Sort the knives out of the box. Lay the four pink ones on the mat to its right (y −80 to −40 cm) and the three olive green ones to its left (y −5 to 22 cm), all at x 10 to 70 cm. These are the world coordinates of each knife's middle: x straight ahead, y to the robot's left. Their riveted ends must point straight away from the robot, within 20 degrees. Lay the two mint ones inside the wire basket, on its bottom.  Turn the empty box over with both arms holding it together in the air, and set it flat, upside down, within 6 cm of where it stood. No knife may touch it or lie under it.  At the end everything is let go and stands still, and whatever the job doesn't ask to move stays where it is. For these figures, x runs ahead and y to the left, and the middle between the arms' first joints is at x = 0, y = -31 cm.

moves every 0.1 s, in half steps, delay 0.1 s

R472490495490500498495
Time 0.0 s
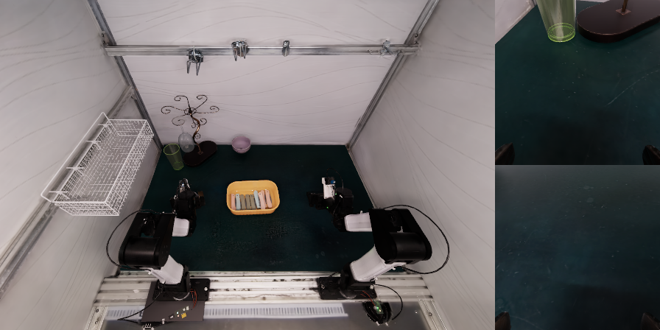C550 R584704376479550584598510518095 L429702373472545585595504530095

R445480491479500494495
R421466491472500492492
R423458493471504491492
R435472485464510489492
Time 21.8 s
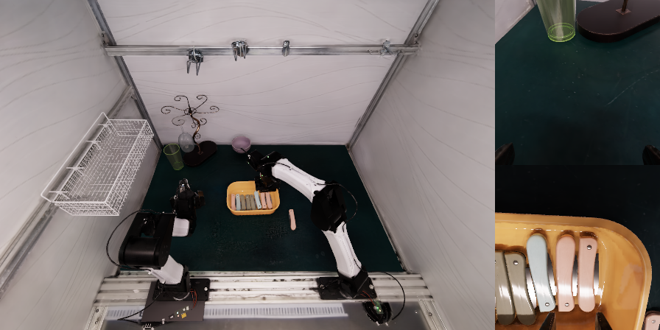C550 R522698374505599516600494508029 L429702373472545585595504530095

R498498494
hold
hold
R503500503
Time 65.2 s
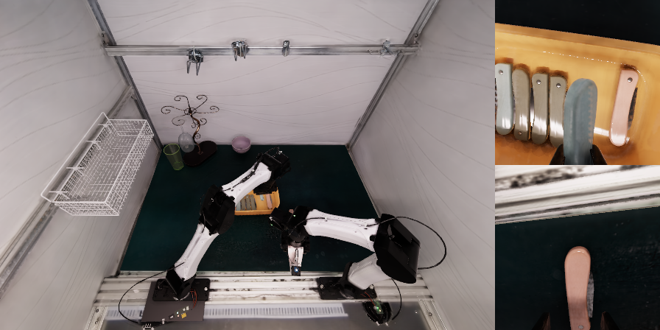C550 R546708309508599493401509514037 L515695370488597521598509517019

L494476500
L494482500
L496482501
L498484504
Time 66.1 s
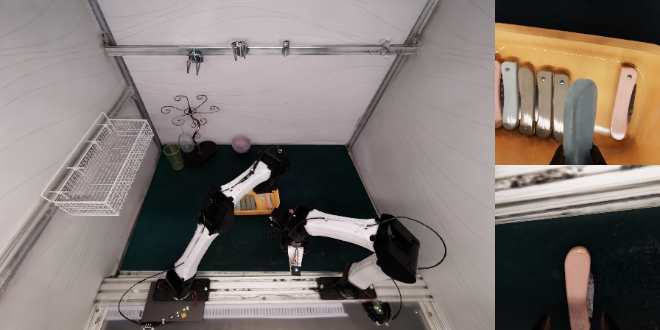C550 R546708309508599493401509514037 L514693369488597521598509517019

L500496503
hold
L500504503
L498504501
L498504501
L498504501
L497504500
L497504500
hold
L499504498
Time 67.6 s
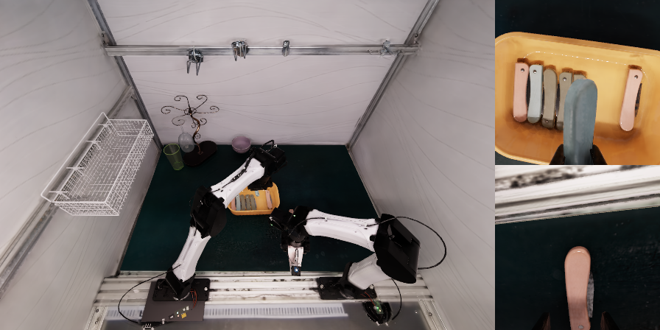C550 R546708309508599493401509514037 L507681368488595528598507518019

L412384499533512501500
L409406499532512504500
L410410503532514504500
L409408504535514504500
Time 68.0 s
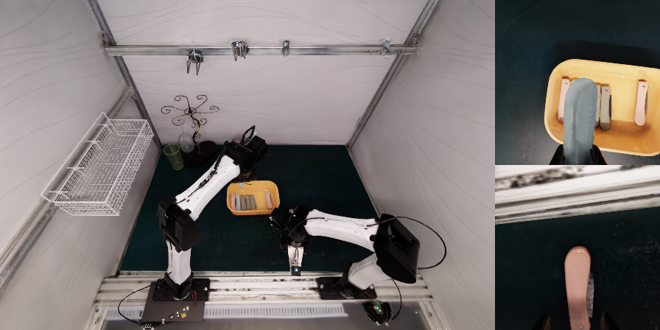C550 R546708309508599493401509514037 L491660366491590544599503515019

L409400507538514502500
L411398507539514503500
L413396509539514503500
L417398510539516506500
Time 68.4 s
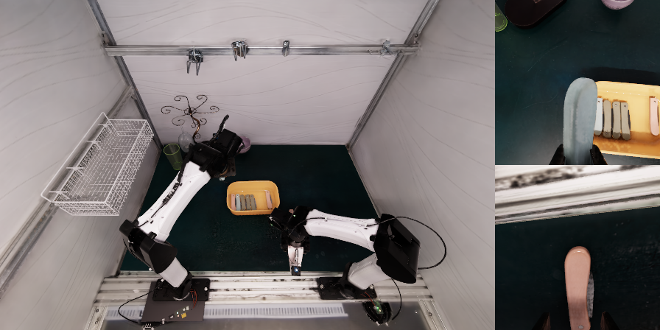C550 R546708309508599493401509514038 L473644364493580559599500513019

L417402510538516504500
L421402509538518504500
L427400510537520503500
L429398513538522504500
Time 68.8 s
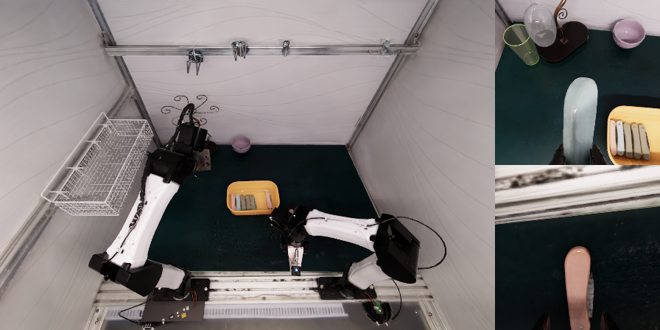C550 R546708309508599493401509514037 L456629363491569572599500513019

L432394516539524503500
L429388519541526502500
L426384521542528503500
L436398523537528503500
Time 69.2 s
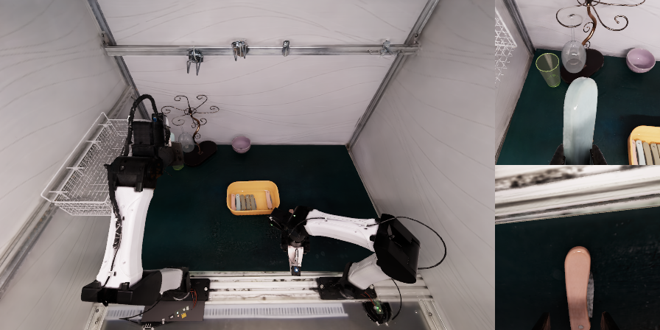C550 R546708309508599493401509514038 L435615362489557582599500514018

L452418527532530504500
L460434534527532504500
L480456538520530502500
L473460542518528503500
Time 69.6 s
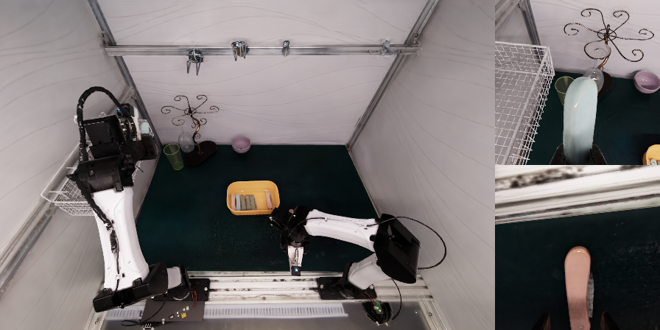C550 R546708309508599493401509514037 L420605361490547588599499512018

L466462540518526503500
L442458537520522504500
L460464534517520504500
L460470537514522504500
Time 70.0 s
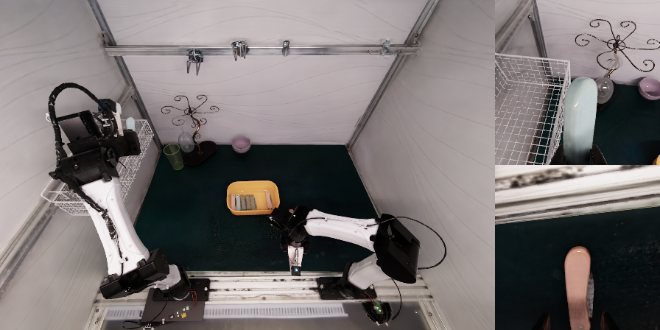C550 R546708309508599493401509514038 L411602363492544589599498510018

L456476538514522504500
L435478537511520504500
L453488535510518502500
L456492535507520502500
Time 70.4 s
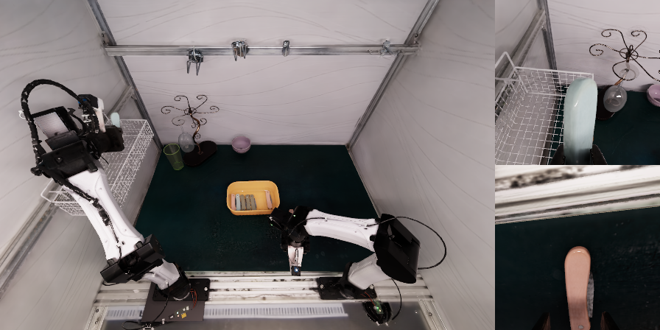C550 R546708309508599493401509514038 L398600366493541591600498509018

L454494532507520502500
L434486533510518502500
L449494530507518502500
L481534530490518498500
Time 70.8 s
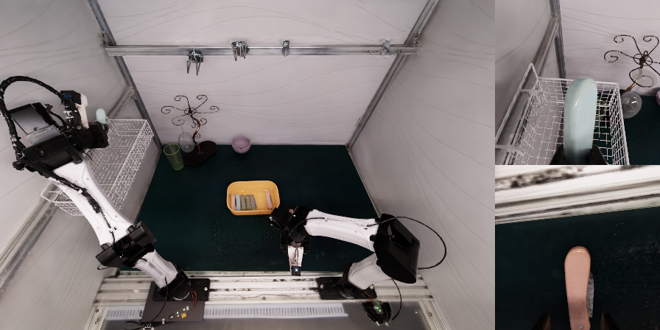C550 R546708309508599493401509514038 L389598368493540591600499508018

L508566528476518497500
L518570524475516498500
L512584526470512499500
L508596528467510499500
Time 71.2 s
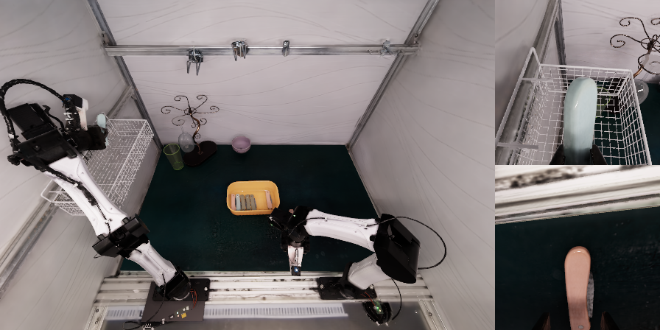C550 R546708309508599493401509514038 L385604369496547588600499506018

L501594528469508500500
L496598529465508499500
L495594528465508499500
L498590525467510499500
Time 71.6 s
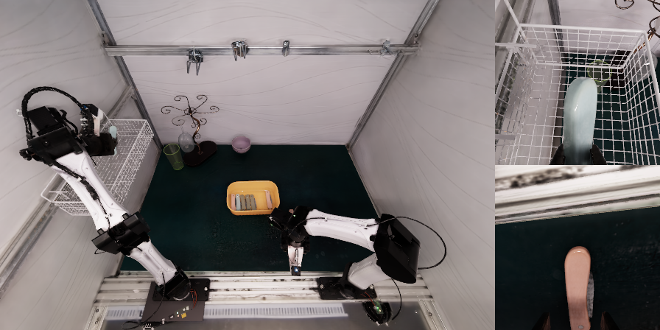C550 R546708309508599493401509514038 L386618370497564577600499505018

L500584518470508499500
L503556516482508500516
L503534519492508499516
L503520521499508498510
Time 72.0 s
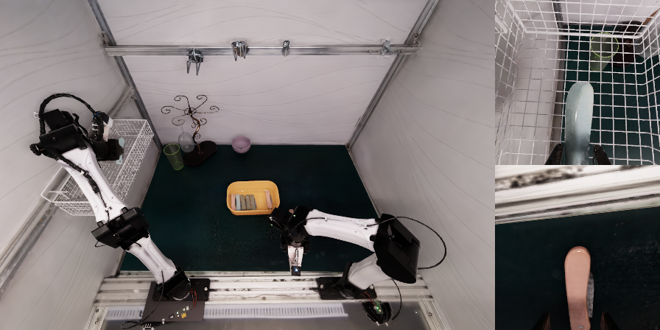C550 R546708309508599493401509514038 L386627370497574567600500504029

L504518523500508497500
L504518523500508497500
L505512525500508497500
L504476523517508499500
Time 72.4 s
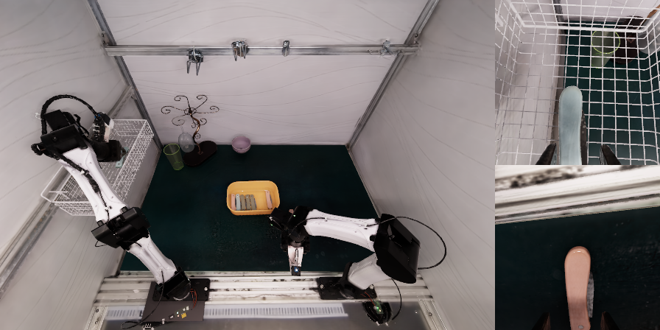C550 R546708309508599493401509514038 L386629370498576565600500504034

L501440520533506501500
L504398507548504501500
L506366498558502500500
L508338485564502501500
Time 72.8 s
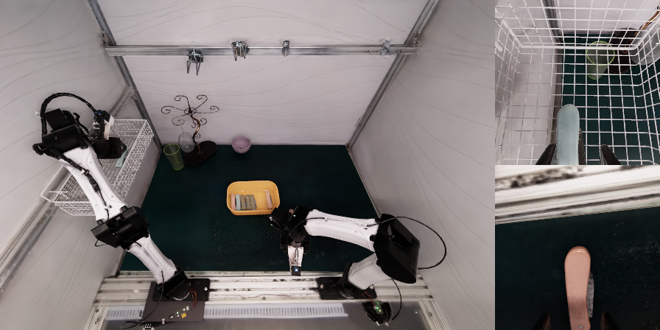C550 R546708309508599493401509514038 L386625373500569572600499501034

L510330481565502499500
L544372484548504498523
L574418482531506497523
L598450479519504497513
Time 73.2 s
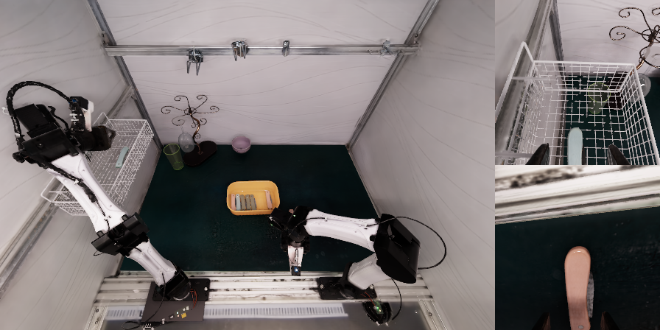C550 R546708309508599493401509514038 L386608371498550587600499502050

L578456486516504500500
L569460488515500503500
L563472491513496502500
L572486489506494500500
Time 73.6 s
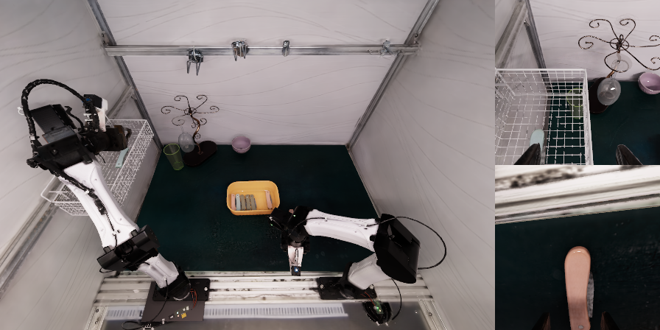C550 R546708309508599493401509514038 L400603368503545589600499497057

L555478490507494502500
L551470486510492502500
L555480484508490501500
L569488483506490500500
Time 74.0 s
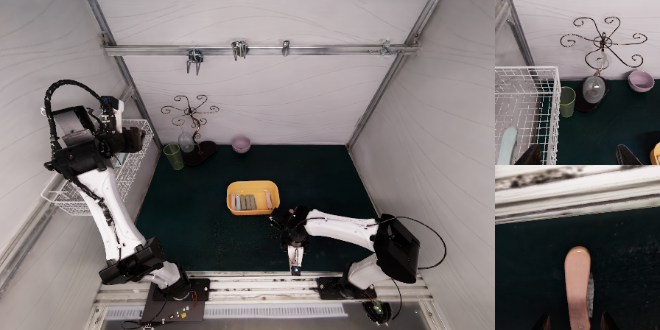C550 R546708309508599493401509514038 L412604367504546589600499497057

L552482487508492501500
L544488486506488500500
L543502489503486500500
L560518493497488500500
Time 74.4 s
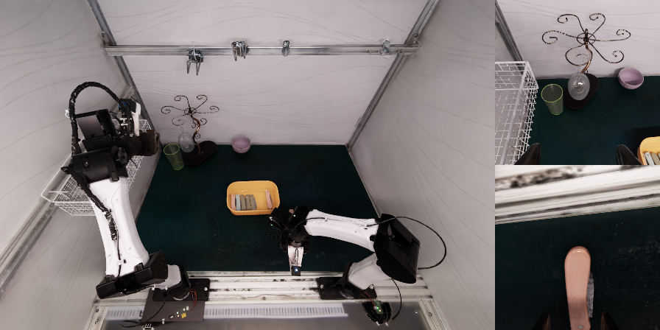C550 R546708309508599493401509514038 L423604365504546588600499495057

L542506493502488499500
L527512495499484498500
L527522498496482498500
L540540500492484499500
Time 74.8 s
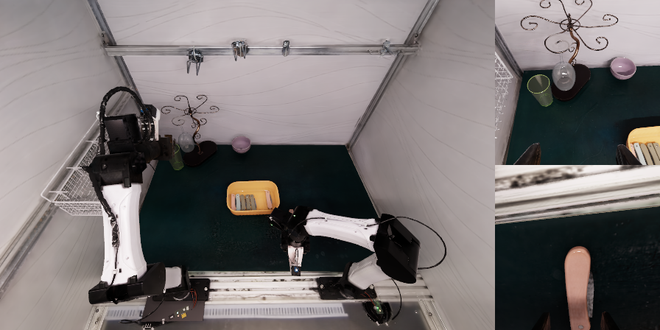C550 R546708309508599493401509514038 L435610364504552585600500496057

L528526499496486498500
L518530500496484498500
L518532500495482497500
L533546501492484497500
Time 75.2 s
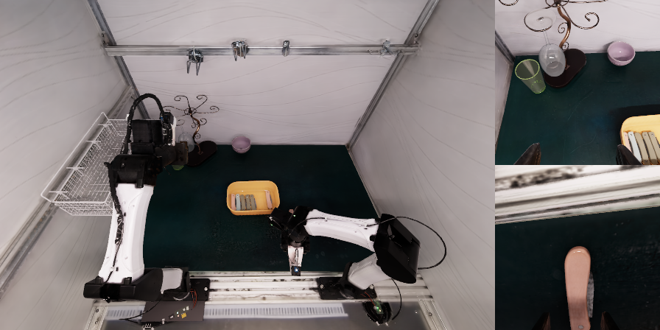C550 R546708309508599493401509514038 L443619364502560580600501497057

L525530502495488497500
L521534503495486497500
L525538505492484497500
L538558507486484496500
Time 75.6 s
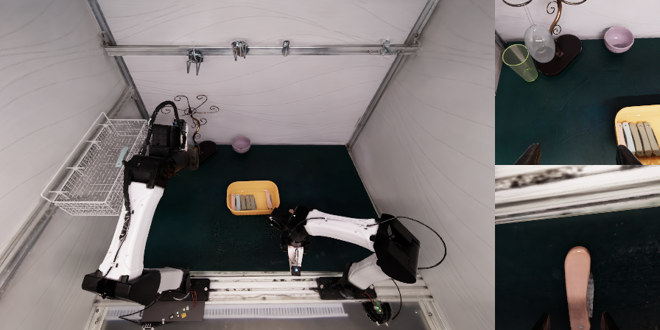C550 R546708309508599493401509514038 L449625363502564576600501497057

L528544508490486498500
L523550509489484496500
L526552506487484498500
L538562507485486497500
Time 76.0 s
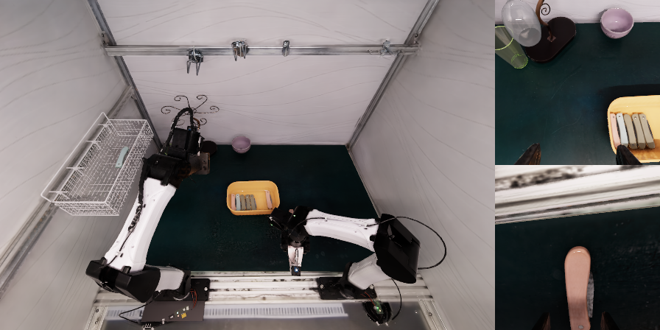C550 R546708309508599493401509514038 L457635364500571570600501499057

L529548507487488498500
L526554506486486499500
L529556504486486499500
L537568503482486500500
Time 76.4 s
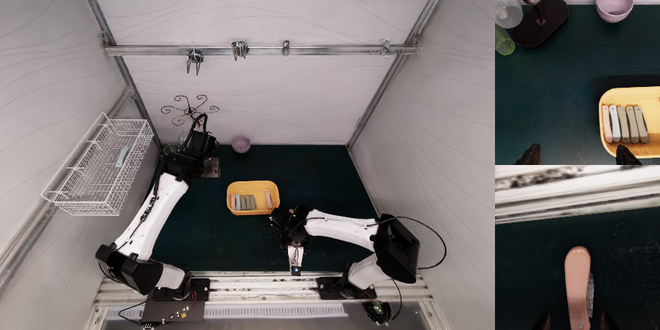C550 R546708309508599493401509514038 L464643365499576564600500501057

L528556502486488499500
L525556502486486502500
L530558501486486502500
L539566503483486501500
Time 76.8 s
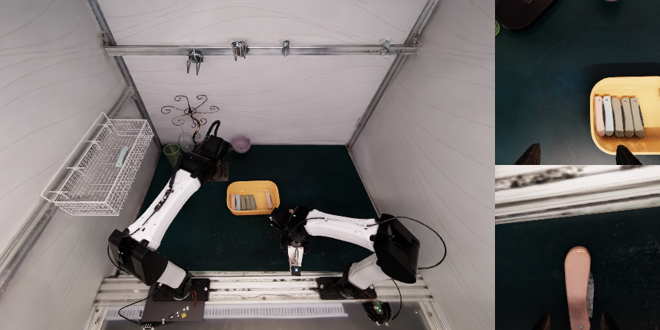C550 R546708309508599493401509514038 L470653365498582557600501502057

L528556502486488502500
L525558502484486500500
L528556499484486500500
L540568500480486501500
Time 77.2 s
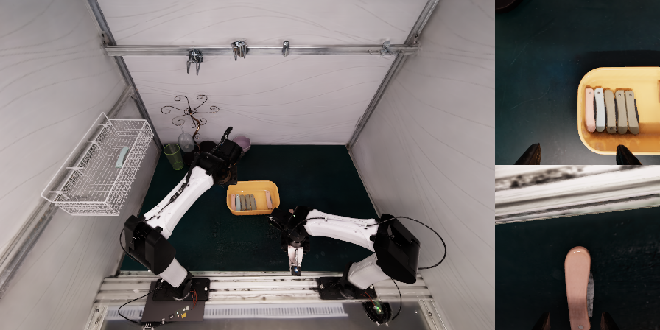C550 R546708309508599493401509514038 L477662365497586550600501504057

L531554500486488502500
L533550501486488502500
L535544501489488499500
L545554504486488499500
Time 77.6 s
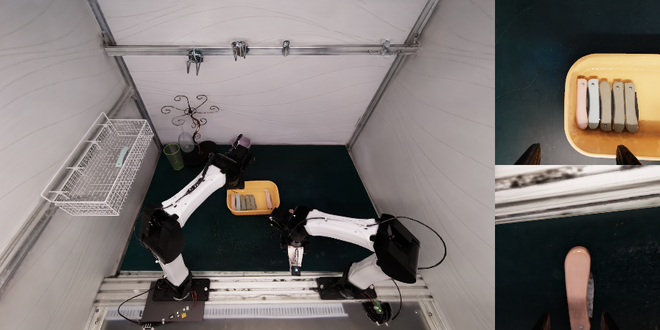C550 R546708309508599493401509514038 L484672365494591542600504507057

L535546501487490498500
L538548502487490498500
L542546503487490498500
L549552505487490498500
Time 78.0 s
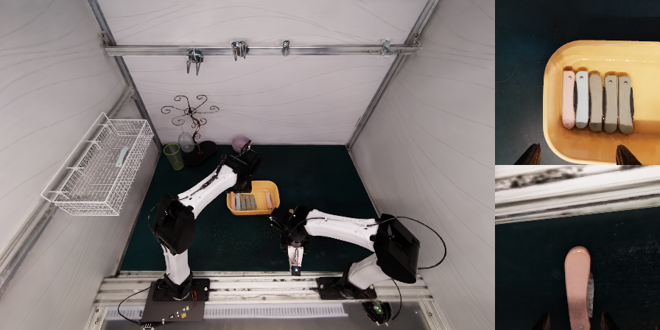C550 R546708309508599493401509514038 L490681365492594535599506508057

L541546502487492498500
L533542498490492498500
L527528501493490498500
L528524505495492497500
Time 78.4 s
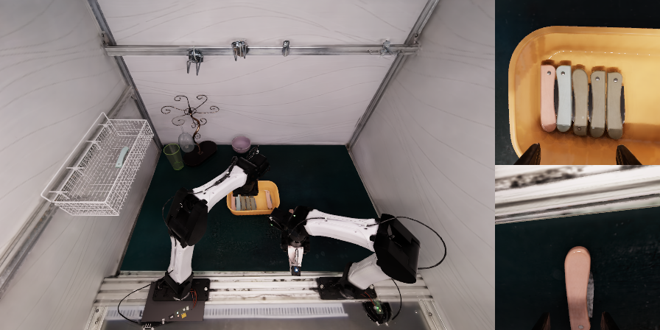C550 R546708309508599493401509514038 L496689365491595528599507509057

L527524504495492497500
L518524500494492500500
L516518500494492500500
L514514501497494500500
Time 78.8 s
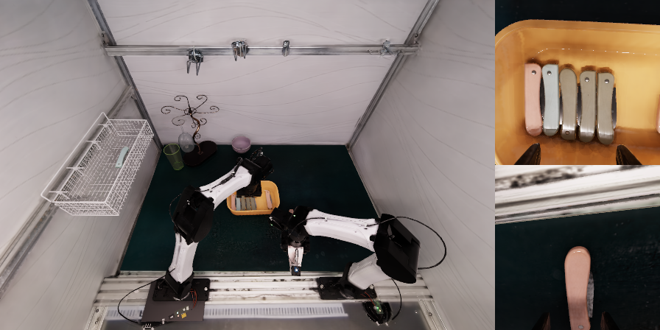C550 R546708309508599493401509514038 L500694366491596526599506510057

L514514501497494500500
L510514499496494501500
L511516501494494500500
L508512501496494501500
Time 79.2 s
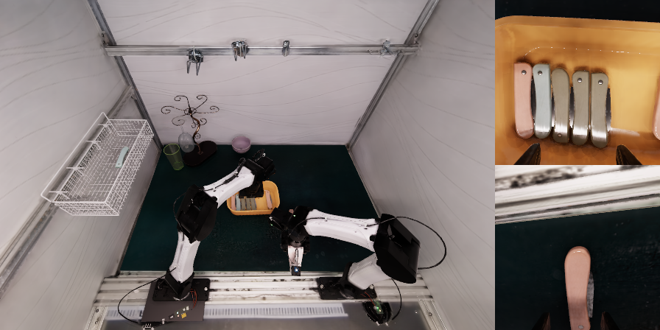C550 R546708309508599493401509514038 L502696366491597525599506511057

L503508497497494500500
L500502497
hold
hold
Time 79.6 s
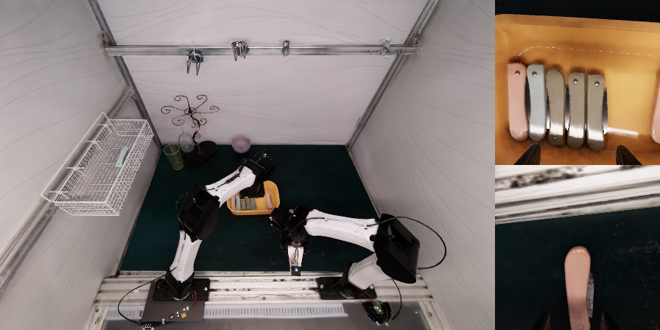C550 R546708309508599493401509514038 L503697367492597524599506511057

hold
hold
hold
hold
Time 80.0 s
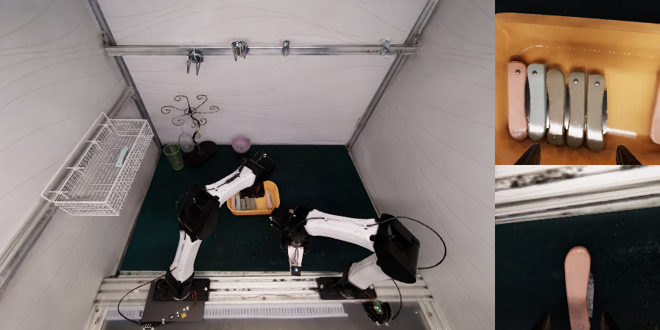C550 R546708309508599493401509514038 L503697367492597524599505513057

hold
L499504498
hold
hold
